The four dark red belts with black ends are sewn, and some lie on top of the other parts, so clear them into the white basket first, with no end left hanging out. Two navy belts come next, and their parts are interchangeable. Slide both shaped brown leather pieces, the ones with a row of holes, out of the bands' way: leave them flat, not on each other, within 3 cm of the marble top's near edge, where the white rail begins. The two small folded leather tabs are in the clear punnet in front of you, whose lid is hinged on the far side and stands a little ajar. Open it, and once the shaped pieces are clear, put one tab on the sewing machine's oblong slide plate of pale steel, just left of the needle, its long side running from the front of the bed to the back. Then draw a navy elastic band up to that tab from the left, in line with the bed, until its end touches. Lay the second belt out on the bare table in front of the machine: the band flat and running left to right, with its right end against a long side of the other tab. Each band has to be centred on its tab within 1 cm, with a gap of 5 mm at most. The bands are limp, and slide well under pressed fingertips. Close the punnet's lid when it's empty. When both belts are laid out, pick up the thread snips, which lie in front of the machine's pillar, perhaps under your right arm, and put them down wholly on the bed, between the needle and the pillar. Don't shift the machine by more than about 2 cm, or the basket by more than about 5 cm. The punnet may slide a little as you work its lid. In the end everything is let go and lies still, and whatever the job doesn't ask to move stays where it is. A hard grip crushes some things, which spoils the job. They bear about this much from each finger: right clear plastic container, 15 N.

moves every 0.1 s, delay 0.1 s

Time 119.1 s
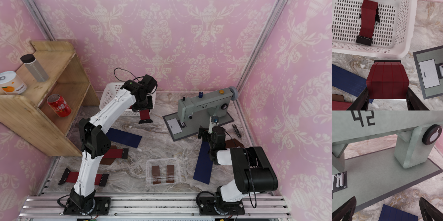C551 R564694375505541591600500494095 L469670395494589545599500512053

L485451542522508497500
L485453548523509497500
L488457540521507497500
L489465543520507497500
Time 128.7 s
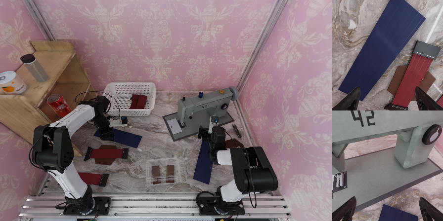C551 R564694375505541591600500494095 L425695362511599505526502404081

L483506459495517507500
L487502471497513505500
L490501476497511504500
L491502478497510504500
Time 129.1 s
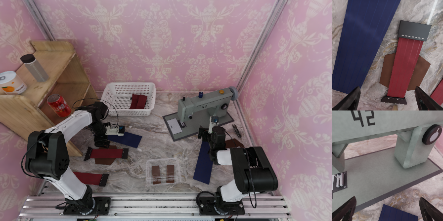C551 R564694375505541591600500494095 L420697354505600502513502401081

L491503475497510503500
L492502477497509503500
L493501480497507502500
L494500482497506502500
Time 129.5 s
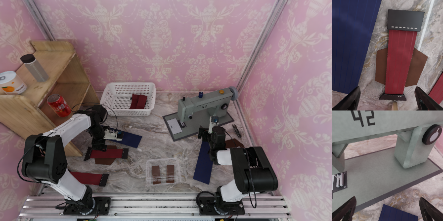C551 R564694375505541591600500494095 L418698350501600502506502400081

L495500481497506502500
L495501480497506502500
L495500481497506501500
L496500484496504500500
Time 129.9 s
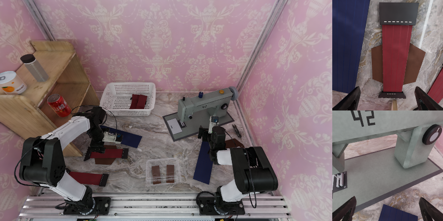C551 R564694375505541591600500494095 L417699347499600502501502400081

L498499487496503500500
L499499488496502500500
L499499488496502500500
L500499488496502499500
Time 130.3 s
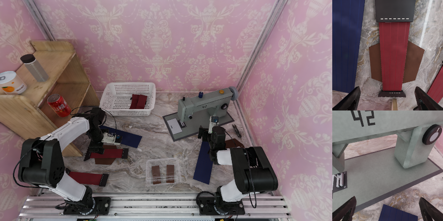C551 R564694375505541591600500494095 L416699347498600502500502400081

L500499488496501499500
L500499488496501499500
L500499489496500499500
L501500492
